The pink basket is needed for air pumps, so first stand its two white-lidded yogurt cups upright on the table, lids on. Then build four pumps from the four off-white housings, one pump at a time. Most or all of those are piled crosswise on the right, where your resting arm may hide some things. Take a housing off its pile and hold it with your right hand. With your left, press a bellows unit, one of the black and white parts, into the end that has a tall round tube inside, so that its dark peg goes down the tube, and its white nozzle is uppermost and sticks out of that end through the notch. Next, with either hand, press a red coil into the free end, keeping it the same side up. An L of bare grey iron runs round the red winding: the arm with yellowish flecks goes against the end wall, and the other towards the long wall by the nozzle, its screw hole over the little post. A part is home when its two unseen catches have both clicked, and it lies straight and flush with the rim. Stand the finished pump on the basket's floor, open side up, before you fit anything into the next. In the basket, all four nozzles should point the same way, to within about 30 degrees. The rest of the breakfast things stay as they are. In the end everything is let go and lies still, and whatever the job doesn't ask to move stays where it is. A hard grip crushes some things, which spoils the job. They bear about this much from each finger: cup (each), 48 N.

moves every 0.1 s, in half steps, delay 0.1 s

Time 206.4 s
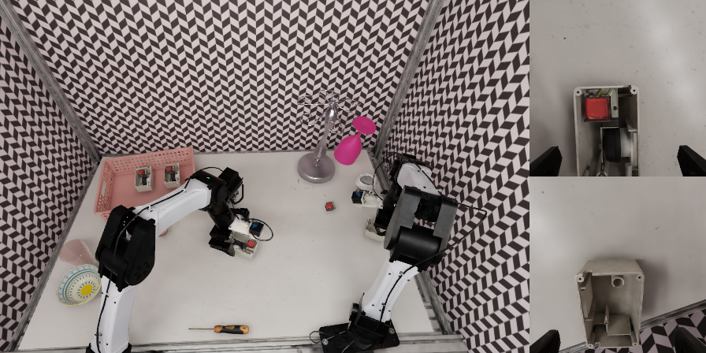C550 R593699373500600502538498592088 L482707358534593484461498408087

L504498505
hold
hold
hold
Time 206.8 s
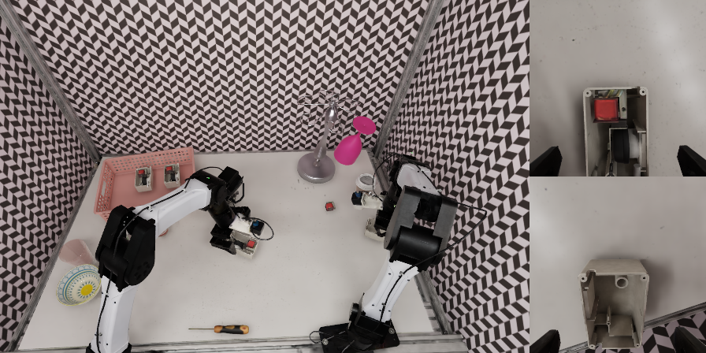C550 R593700372500600502538498593088 L483706359535593486461501408087

R501502498
R502504497502502501500
R502506497
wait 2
R502496504
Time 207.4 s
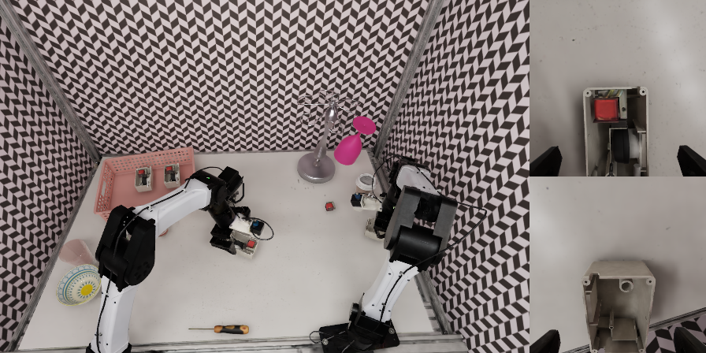C550 R593701372500600501538499593088 L483706359535593486461501408087

R502496501
hold
hold
hold
hold
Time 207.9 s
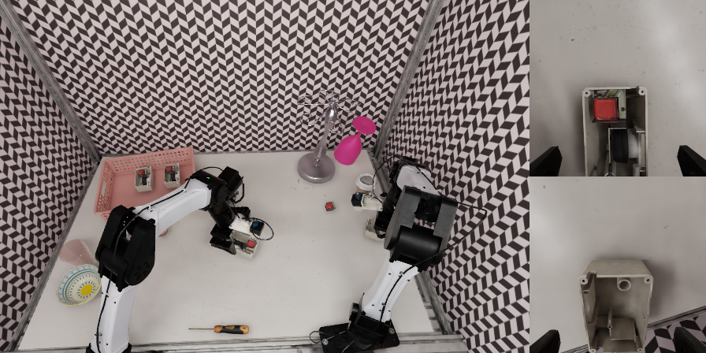C550 R593701372500600501538499593088 L483706359535593485461500408087

hold
R497496501
R499496502
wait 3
L508506498
L517512499500498500500
L517528499
